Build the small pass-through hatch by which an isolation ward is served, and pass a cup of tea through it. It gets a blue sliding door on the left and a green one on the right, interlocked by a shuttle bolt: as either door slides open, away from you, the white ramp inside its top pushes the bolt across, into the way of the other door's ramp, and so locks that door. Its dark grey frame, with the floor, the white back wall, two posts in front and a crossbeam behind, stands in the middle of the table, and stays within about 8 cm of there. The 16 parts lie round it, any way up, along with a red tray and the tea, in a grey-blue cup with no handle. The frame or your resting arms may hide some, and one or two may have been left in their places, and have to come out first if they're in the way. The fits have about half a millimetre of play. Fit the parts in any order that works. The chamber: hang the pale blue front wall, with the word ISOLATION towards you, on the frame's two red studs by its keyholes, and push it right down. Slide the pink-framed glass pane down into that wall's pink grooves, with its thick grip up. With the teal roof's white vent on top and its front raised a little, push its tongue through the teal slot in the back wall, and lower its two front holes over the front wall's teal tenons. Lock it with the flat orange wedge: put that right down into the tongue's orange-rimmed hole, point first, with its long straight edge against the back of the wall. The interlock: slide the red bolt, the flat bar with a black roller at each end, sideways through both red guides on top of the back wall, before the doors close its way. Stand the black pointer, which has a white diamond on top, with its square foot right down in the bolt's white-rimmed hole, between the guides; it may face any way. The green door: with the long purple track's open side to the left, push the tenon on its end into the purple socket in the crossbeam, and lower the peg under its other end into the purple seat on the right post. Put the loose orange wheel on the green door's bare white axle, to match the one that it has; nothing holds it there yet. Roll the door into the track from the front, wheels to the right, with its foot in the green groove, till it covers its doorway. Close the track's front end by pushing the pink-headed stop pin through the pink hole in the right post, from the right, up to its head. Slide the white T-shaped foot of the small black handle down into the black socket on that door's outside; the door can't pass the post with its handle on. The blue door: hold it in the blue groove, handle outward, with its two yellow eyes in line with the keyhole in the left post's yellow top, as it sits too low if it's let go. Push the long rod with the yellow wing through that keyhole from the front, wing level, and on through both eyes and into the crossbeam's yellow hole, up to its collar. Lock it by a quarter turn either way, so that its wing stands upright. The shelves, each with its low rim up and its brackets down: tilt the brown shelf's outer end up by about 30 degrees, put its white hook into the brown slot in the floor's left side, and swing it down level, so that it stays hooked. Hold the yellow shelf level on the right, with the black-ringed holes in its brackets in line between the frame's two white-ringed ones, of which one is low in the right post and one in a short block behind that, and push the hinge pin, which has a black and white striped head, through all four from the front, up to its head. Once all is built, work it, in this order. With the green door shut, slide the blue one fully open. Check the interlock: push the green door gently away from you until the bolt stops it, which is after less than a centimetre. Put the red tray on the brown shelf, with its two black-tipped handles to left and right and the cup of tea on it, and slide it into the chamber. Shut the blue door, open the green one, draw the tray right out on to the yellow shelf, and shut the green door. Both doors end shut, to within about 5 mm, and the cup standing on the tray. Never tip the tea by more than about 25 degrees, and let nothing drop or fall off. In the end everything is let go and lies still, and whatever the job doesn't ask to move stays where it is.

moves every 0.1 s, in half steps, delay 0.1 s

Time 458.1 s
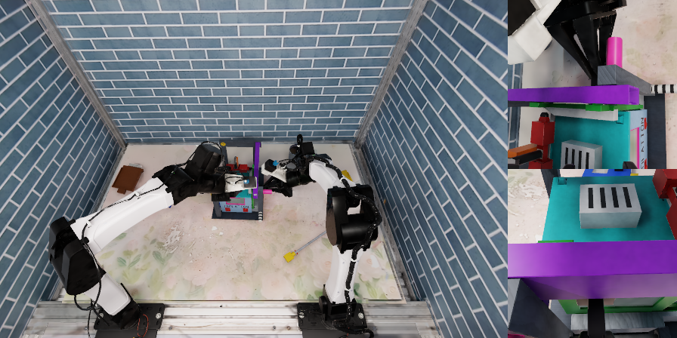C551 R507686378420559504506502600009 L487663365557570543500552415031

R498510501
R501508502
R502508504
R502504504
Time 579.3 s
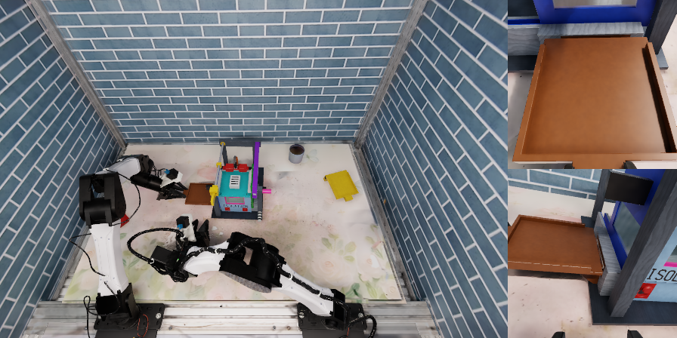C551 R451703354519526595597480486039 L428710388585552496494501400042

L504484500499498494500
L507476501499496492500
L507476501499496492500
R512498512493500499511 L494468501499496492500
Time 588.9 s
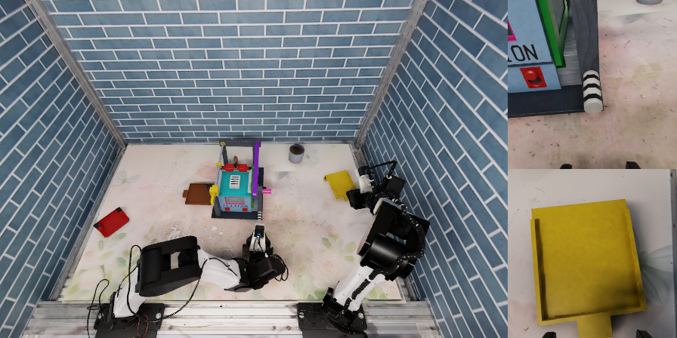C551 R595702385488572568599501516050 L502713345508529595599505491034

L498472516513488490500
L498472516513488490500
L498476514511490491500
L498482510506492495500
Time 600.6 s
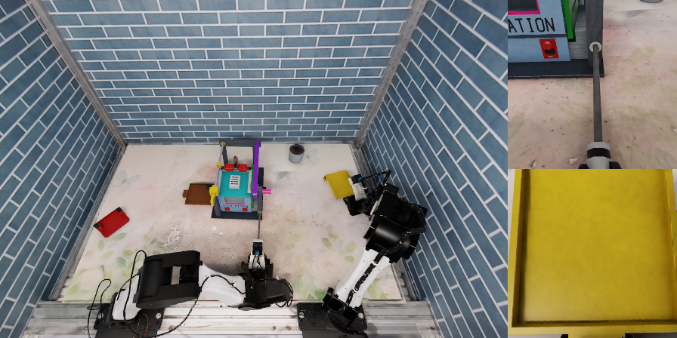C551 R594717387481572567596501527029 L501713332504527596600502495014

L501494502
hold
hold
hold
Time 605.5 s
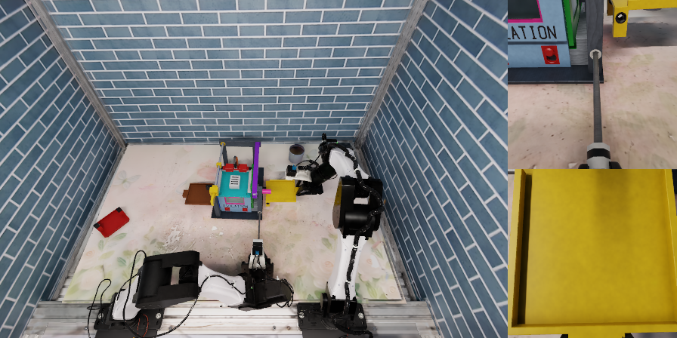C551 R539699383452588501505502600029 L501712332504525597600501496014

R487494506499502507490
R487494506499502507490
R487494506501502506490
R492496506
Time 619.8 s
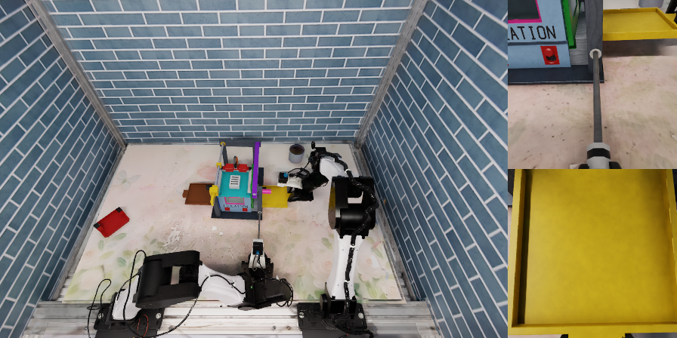C551 R532709382450587502507502600029 L501712333504525597600503495014

R498496501 L501496522
R498496501 L501496522
R498496501 L501496517
R498496501 L501496513
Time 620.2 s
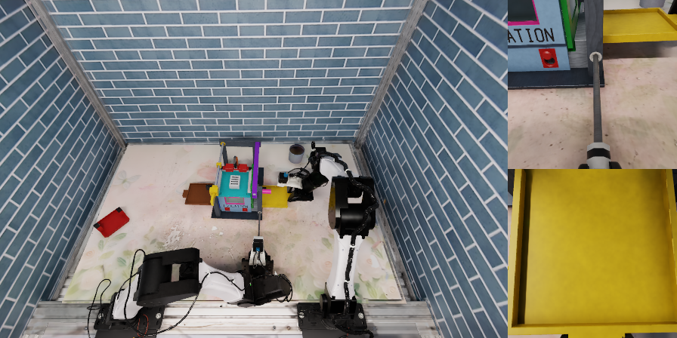C551 R532709382450587502507502600029 L501713335504525597600503495014

R498496501 L500496509
L501496506
L501496506
L501496506
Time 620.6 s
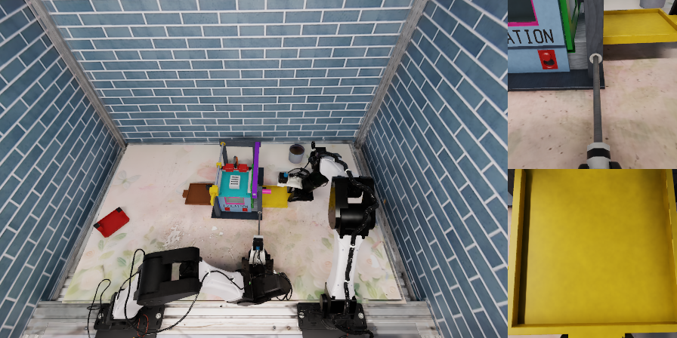C551 R532709382450587502507502600029 L501713336504525597600503495014

L501494506
L500494504
L501496502
L500494500
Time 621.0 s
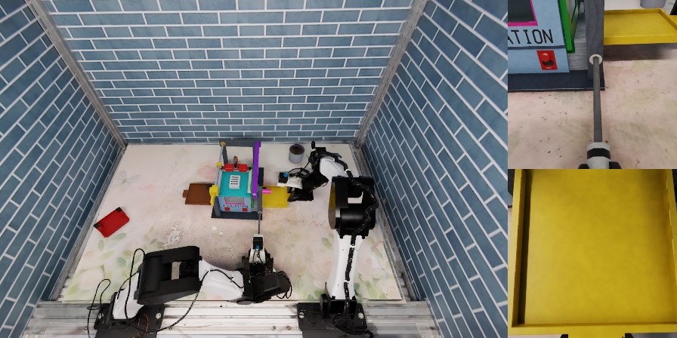C551 R532709382450587502507502600029 L501713337504526597600502495014

L499494498
L499496498
L499496498
L499496498
L499496498
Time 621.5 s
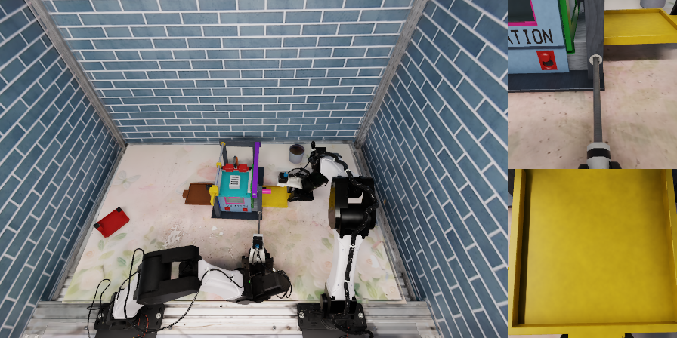C551 R532708382450587502507502600029 L501712337504526596600502495014

L499496498
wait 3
L501498508
L501498517
L502498528
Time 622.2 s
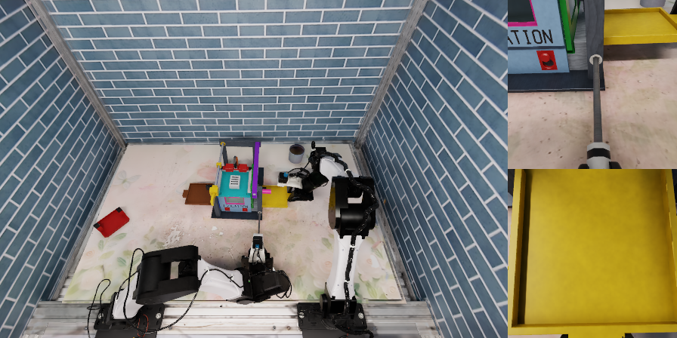C551 R532708382450587502507502600029 L501712337504527596600502495014

L503496536
L504496538499498498500
L504496538
L504496538
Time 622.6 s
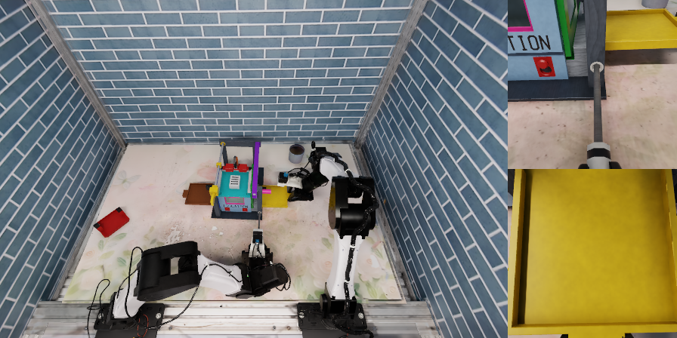C551 R532708382450587502507502600029 L501712342505528596600502495014

L505496540
L504496542
L506496541
L504498533
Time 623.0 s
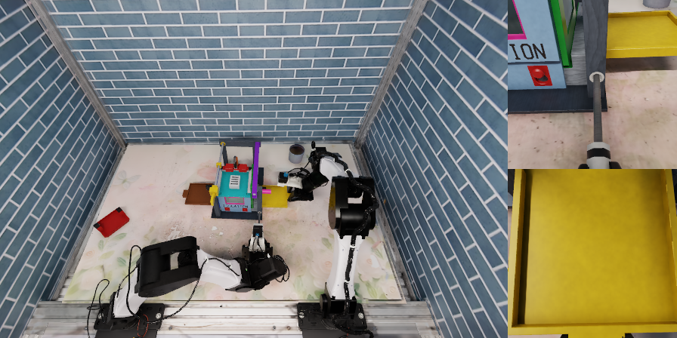C551 R532708382450587502507502600029 L502712346505529596600502494014

L504498533
L506498537502496495500
L506498537503496492500
L507496539503496492500
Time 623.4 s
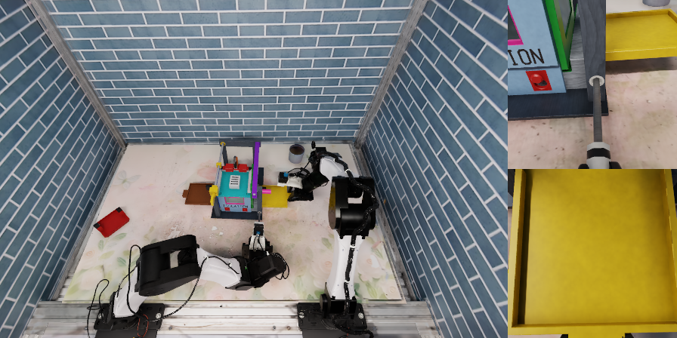C551 R532708382450586502507502600029 L501712347505530595600504493014

L507496541503496492500
L507498541504496494500
L507498541504496494500
L508498536506496493500
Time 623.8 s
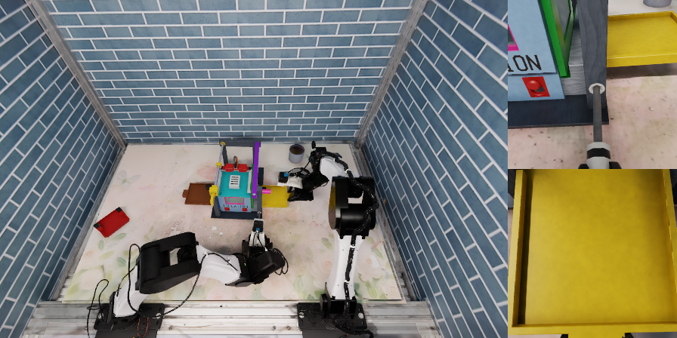C551 R532708382449586502507502600030 L501712349506530595600504493014

L508498532506494493500
L507498530506494493500
L506498528505494491500
L506498528505494491500
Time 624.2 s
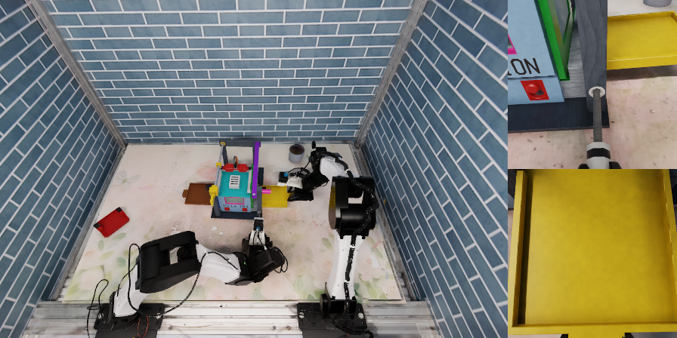C551 R532708382449586502507502600030 L501712350506530595600505493014

L508498527505494491500
L506498524506494493500
L504498509505496496500
L502498495
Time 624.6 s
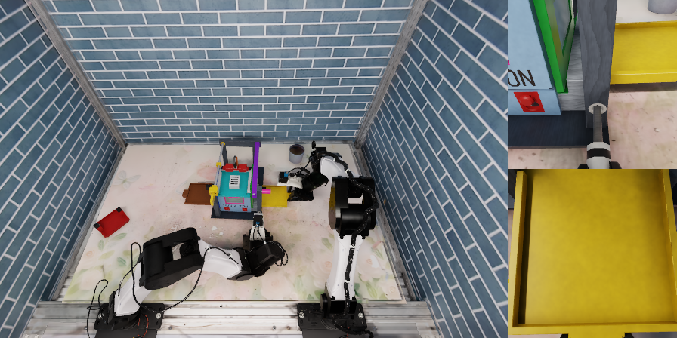C551 R532708382449586502507502600030 L502712355504529596600500495014

L502498490
L500498491
L500498491
L498498495
L498498496
L498498496
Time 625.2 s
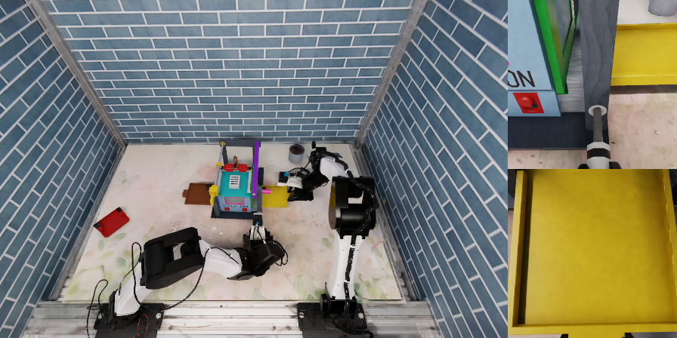C551 R532708382449586502507502600030 L502712355504529596600500496014

L497496497
L497496499
hold
hold
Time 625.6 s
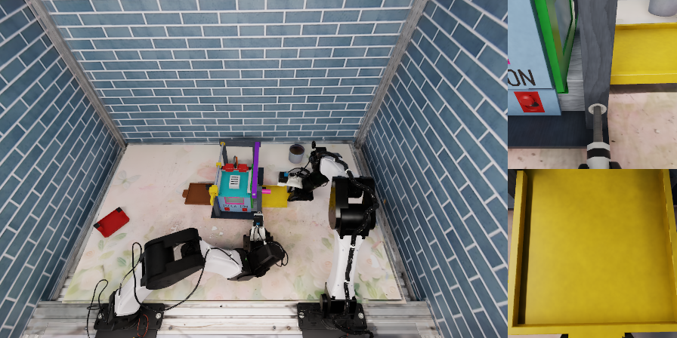C551 R532708382449586502507502600030 L502712354504528596600501496014

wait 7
L498498501499500498500
hold
L498498501498500496500
hold
L498498501496500495500
L498498501496502495500
L498498501496502495500
L502498504
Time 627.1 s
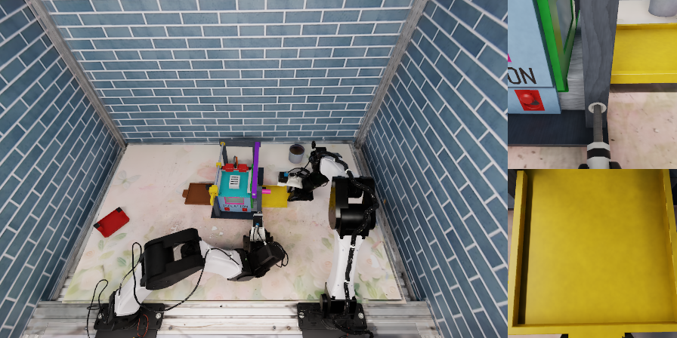C551 R532708382449586502507502600030 L502712354504529596600499496014

L501498506
L502500510
L501500513
L502498514
L501498517
L503498521
L502498523
L502498523
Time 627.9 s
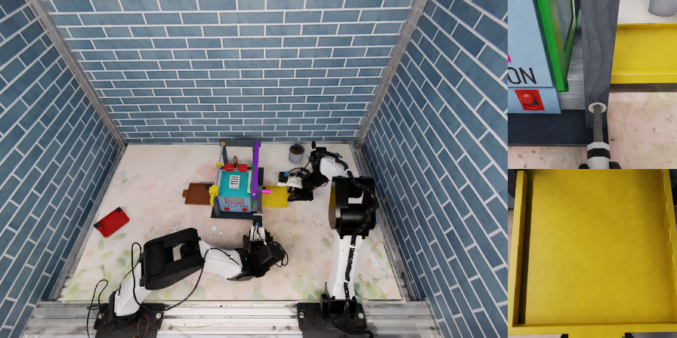C551 R532708382449586502507502600030 L502712354504529596600499496014

L503498521
L502498519
L503498516
L502500514
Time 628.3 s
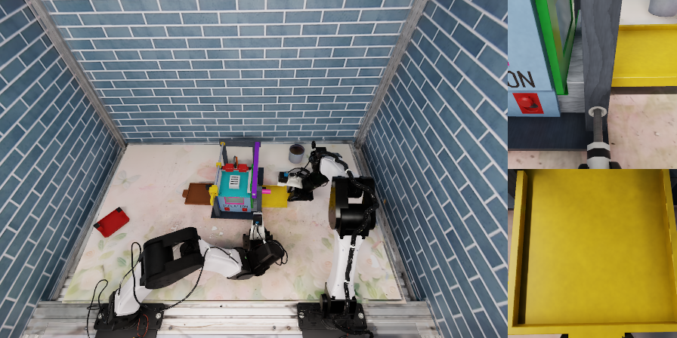C551 R532708382449586502507502600030 L502712355505529595600499495014

L502500510
L502500505
hold
hold
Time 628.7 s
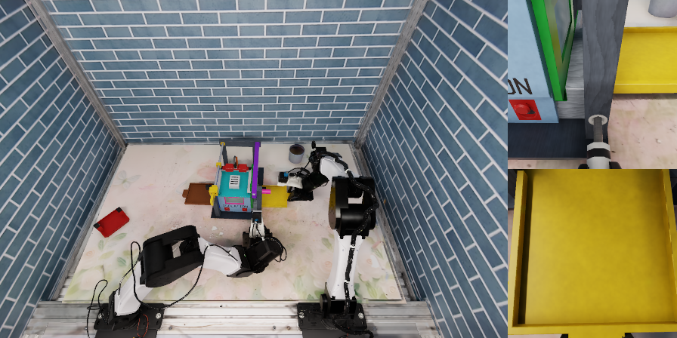C551 R532708382449586502507502600030 L502712357505530595600498495014

hold
L502500504
L502500505
L502500510
L503500512
L504500514
L503500516
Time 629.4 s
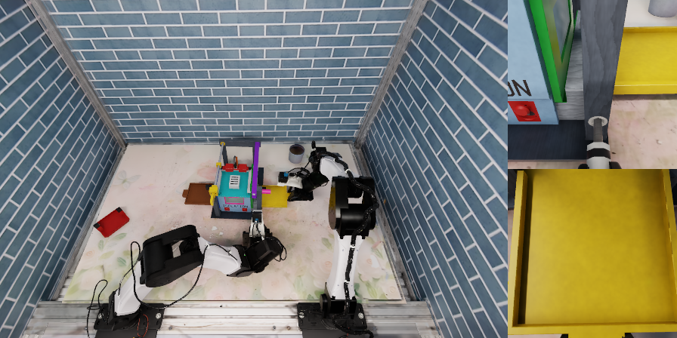C551 R532708382449586502507502600030 L502712357505530595600498495014

L505500520
L504500523
L504502524
L505500526
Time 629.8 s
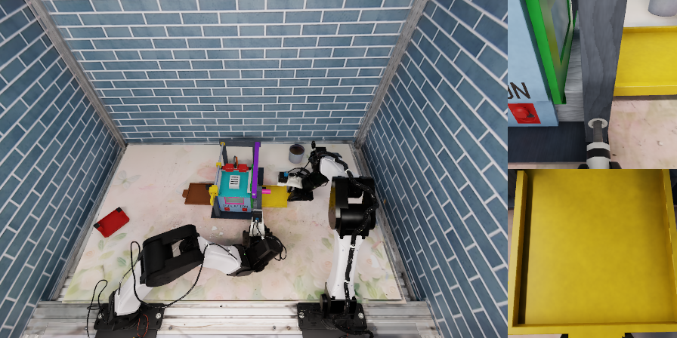C551 R532708382450586502507502600030 L502712358506531595600499494014

L505500526
L505502526
L504502524505498496500
L504500523505498496500
